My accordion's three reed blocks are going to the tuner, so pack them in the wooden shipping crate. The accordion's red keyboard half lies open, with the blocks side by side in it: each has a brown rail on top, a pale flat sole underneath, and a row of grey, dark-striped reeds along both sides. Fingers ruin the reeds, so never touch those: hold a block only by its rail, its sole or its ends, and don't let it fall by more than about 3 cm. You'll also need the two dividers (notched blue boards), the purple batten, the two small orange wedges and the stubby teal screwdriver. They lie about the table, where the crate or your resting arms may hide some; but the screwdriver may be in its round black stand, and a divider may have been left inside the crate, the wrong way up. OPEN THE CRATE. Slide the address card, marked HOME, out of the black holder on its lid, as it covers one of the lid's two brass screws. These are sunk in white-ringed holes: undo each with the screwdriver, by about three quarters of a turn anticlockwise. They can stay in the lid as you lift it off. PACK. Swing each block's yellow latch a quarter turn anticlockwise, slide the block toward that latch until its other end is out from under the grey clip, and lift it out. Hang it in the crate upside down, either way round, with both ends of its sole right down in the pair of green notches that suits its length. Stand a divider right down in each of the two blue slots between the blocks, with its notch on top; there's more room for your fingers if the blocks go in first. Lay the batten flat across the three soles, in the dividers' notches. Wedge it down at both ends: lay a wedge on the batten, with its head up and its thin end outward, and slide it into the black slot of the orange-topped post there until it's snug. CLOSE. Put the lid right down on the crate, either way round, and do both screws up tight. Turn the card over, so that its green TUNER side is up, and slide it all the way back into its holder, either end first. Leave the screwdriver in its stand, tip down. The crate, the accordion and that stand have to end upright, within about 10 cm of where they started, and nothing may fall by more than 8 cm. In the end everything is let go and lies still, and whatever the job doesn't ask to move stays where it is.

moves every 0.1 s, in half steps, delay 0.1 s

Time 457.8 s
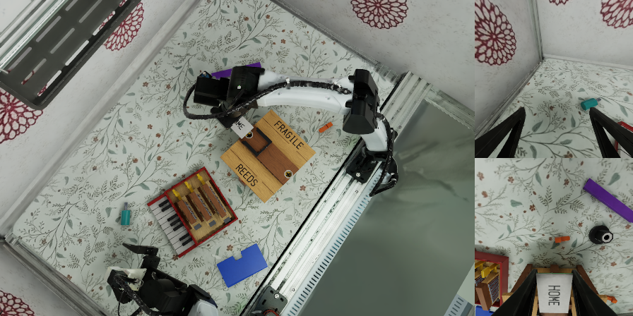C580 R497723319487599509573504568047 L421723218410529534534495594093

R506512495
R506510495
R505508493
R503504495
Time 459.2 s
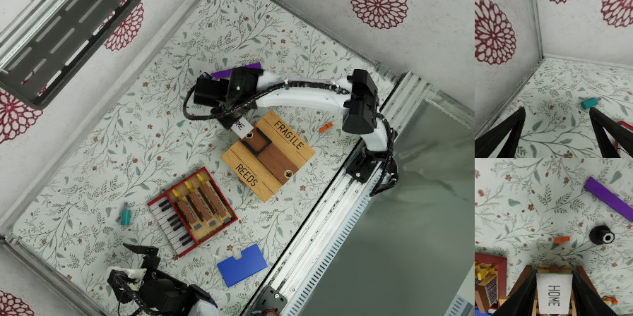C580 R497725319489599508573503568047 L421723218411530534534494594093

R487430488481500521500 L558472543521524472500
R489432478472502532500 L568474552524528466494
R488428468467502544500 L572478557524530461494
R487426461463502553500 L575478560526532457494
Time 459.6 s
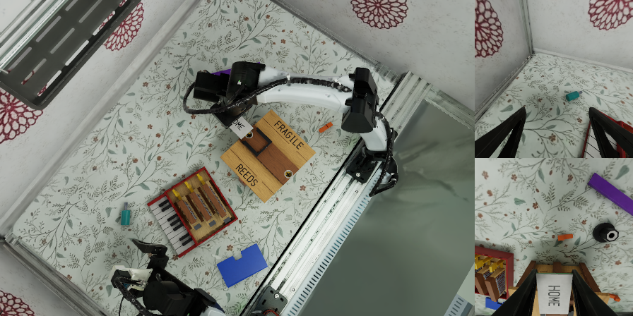C580 R497722317485599500574511567047 L429720222418536545541482589090

R475424458463502558500 L576474561528532455500
R462426459461502562500 L578472560526532454500
R456430458461502562500 L580472560526534454500
R456428458461502565500 L582470559528534455495
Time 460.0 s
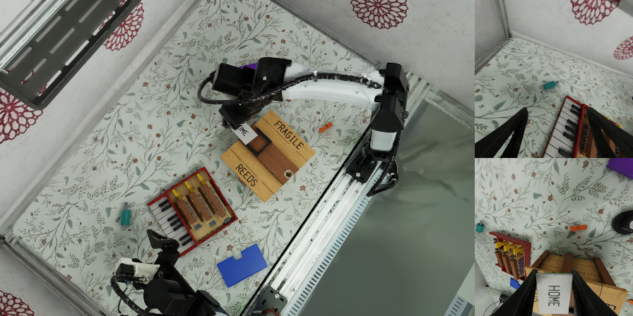C580 R499718311467593484571536560047 L439716230434544561547462580086

R455420460459502566500 L585466559528534455495
R455412460461502568500 L586462558529534457494
R453406461462502569500 L585456559529534457500
R455404460461502571500 L584452557530532458500
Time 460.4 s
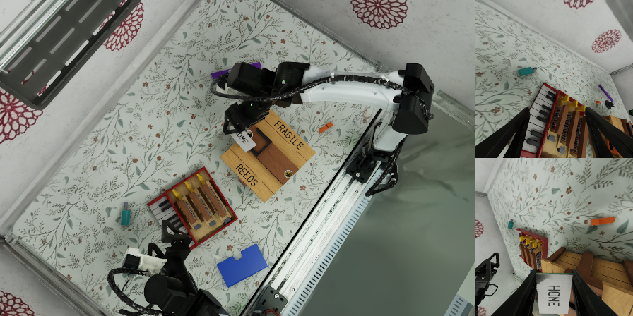C580 R498717305449580469564560548047 L450714238454548574548443567080

R455402460461500571500 L585450559530532458500
R455396462462500572500 L585448556530534458495
R456392464465500572500 L584446555531534460495
R460388466466500571500 L584442555531534460495
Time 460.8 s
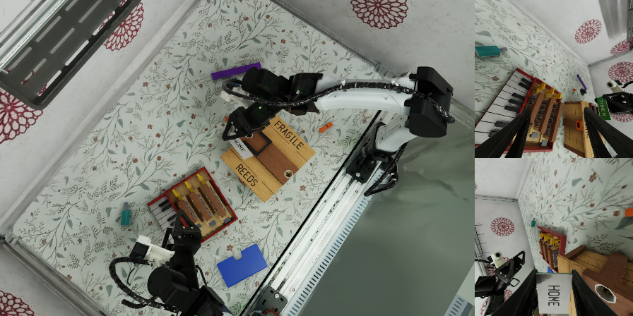C580 R496715298432560458551580531047 L462711246475546585542426552076

R463384466469500571500 L584442555531534460500
R466380466469498571500 L581438557533534461500
R470380465471498570500 L578438557533532461500
R473378462473496570500 L578440557533532461500
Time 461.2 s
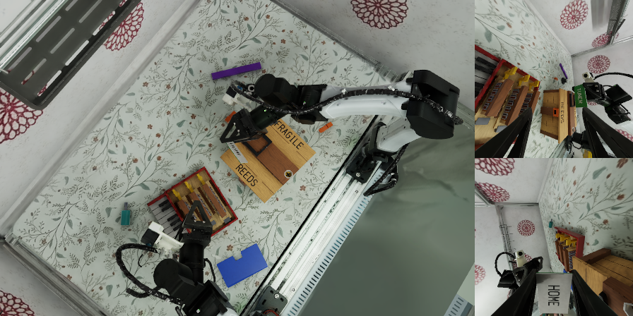C580 R493712294420538454536592514047 L473707253496538593531413537073

R476380463475496569500 L578440554534532460500
R480390470480496562500 L574444550533532461500
R485404476485498553500 L569452541530530464500
R489412484489498546500 L556458531525524474500
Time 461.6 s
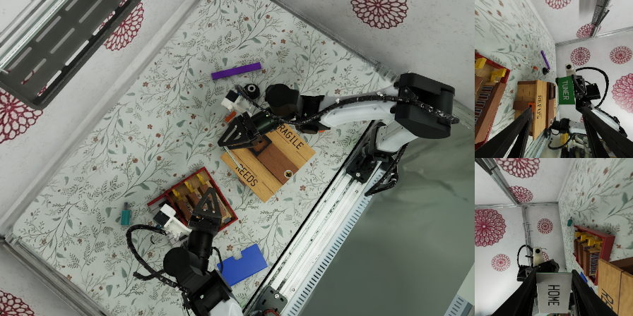C580 R490705289414515452517598500047 L484701262515524596517404521073

R491420489496498538500 L548458525523522478500
R493432495500500531500 L542460522521518482500
R496444498502500524500 L538468517518516484500
R496450498503500521500 L534472513515514487500
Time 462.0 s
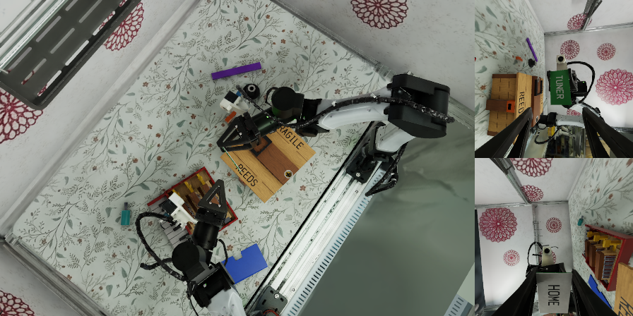C580 R489701288413505451509600496047 L490698266525513596506401511073

R497454497504500520500 L525476508512512492500
R496458498503500519500 L522480507510510494500
R496464498503500516500 L522484507509510492500
R497472500502500511500 L525486508509512492500
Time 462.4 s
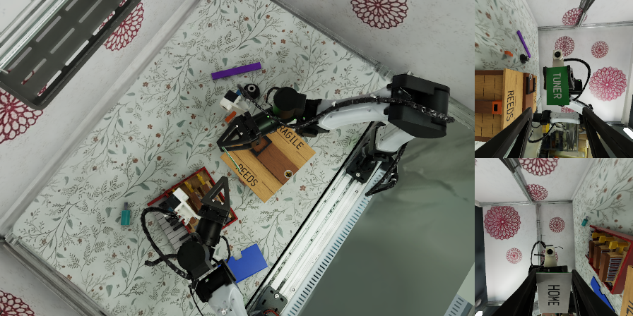C580 R489698287413501450504600496047 L493696268529507596501400507073

R497480500501500507500 L525486508509512492500
R497486500 L524486506508510493500
R497490500 L518488503507508496500
R497492500 L514492501504506499500
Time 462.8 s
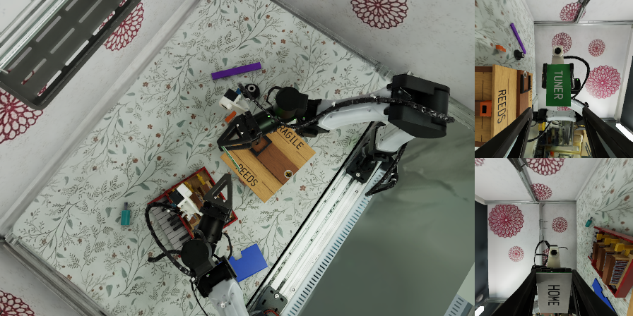C580 R489696287413498450500600497047 L495694270532503595497400504073

R498494501 L510496499
L510498499
L510498499
L510498499
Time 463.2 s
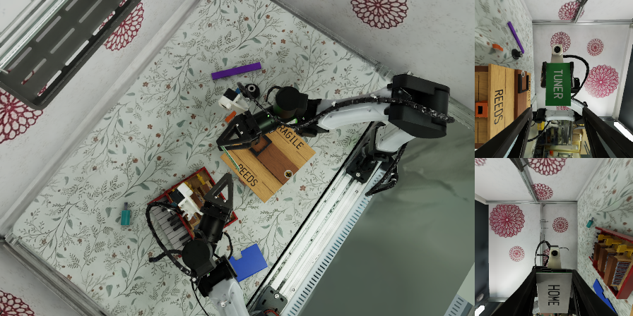C580 R489695287413498450499600497047 L495694270532502595496400503073

L509498498
L504500499
hold
hold
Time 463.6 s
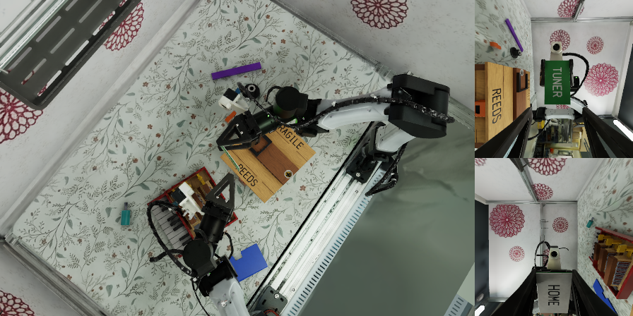C580 R489695287413498450499600497047 L496694270534501594497400502073

hold
hold
L505500512500502500491
L508500522500502500491
L507498526501502502495
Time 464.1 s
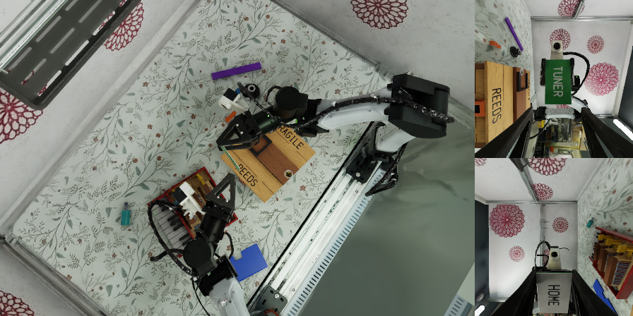C580 R489695287413498450499600497047 L497694270535501594496400503067

L501486528
L495476528507498505500
L495474528507496505500
L495476528507496505500
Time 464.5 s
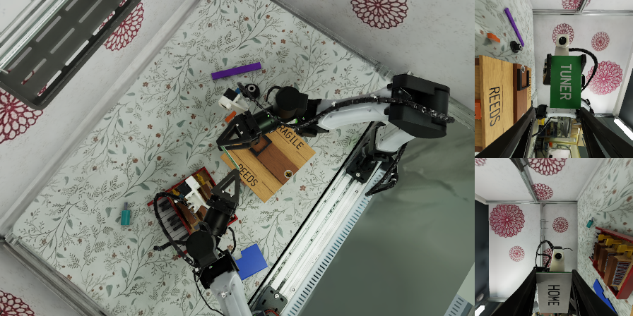C580 R489695287413498450499600497047 L500696273539503592495400505064

L494480526507496505500
L494480526505496503500
L497480524505496503500
R502502493 L497480521505496503500
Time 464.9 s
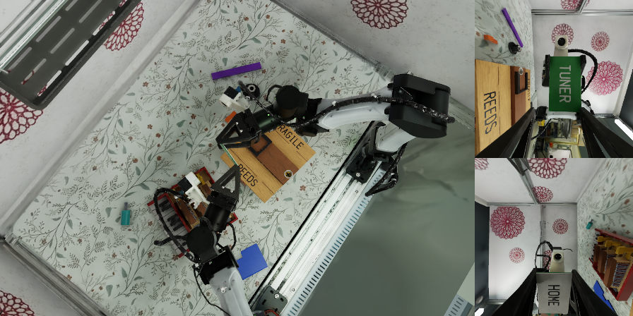C580 R488695288412498452499600496047 L500696275538502592496400504064

R501500492 L496480517505496503500
R501502492 L495480515505496503500
R501502492 L495480515505496503500
R501500492 L495480515505496503500
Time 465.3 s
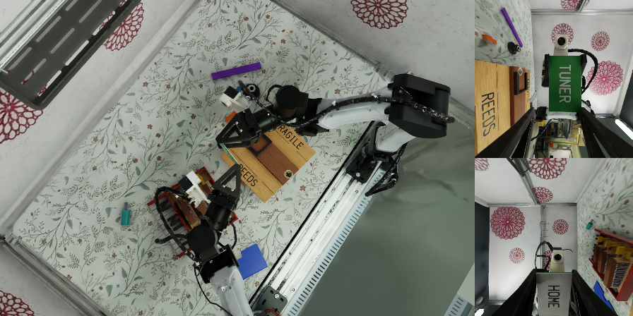C580 R488695289412498452499600496047 L500696276538502592496400504064

R502502493 L493482514505496503500
R503504492 L491486511503496503500
R503506492 L490492503
R501506507 L495504497
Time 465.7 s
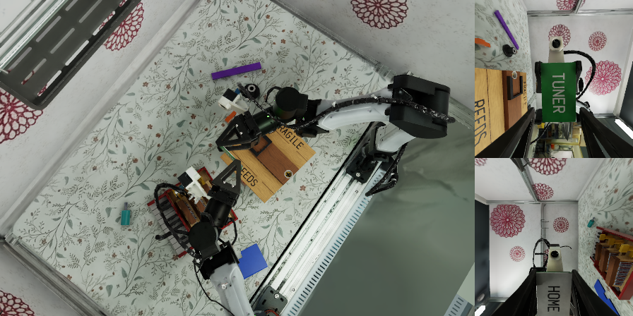C580 R489694286414497450499600496047 L500693278537500593498400501064

R500506516 L498510494
R500506513 L500508494
R499506511 L502508493
R501504510 L503506495
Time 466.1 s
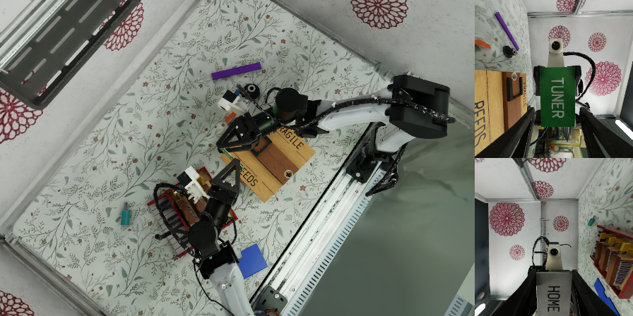C580 R489694286414497449499600496047 L500693279537501593497400502064

R499506508 L503504495
R500506506 L502502496
R500504503 L502502496
R500504503 L502500496
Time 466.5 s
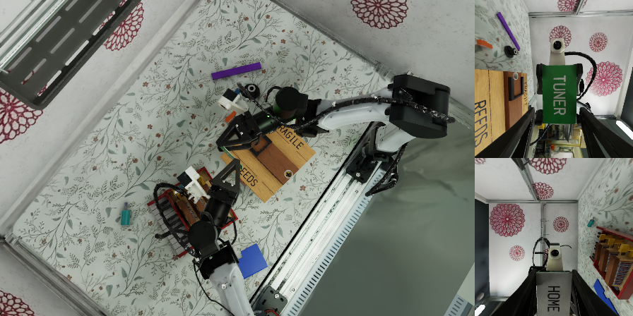C580 R489694286414497450499600497047 L500694278537501593498400502064

R501504502 L502500496
R500504500 L502498496
L500496497
L502496499
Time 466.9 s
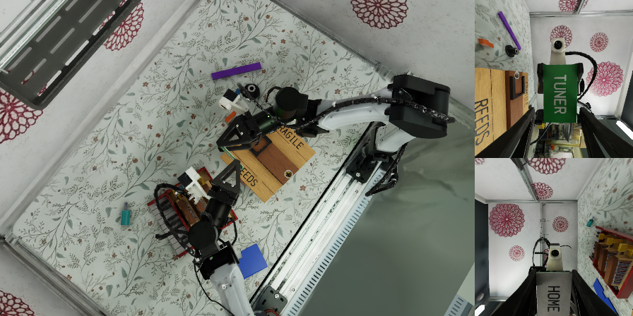C580 R489695286414498450499600497047 L500694278537502593497400503064

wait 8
L500496503502496499500
L500494506502494499500
L498494504502494499500
L498494504
L498496504
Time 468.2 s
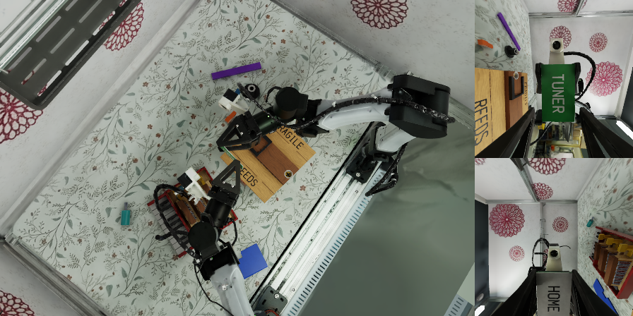C580 R489695287413498450499600497047 L500693278536501593498400502064

L498498504
hold
hold
hold
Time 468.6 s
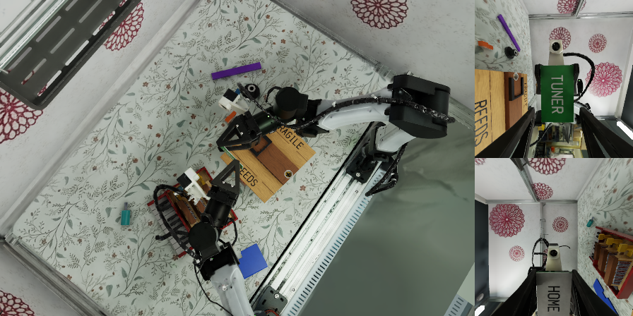C580 R489695287413498450499600497047 L500693278535501594498400502064

hold
hold
hold
hold
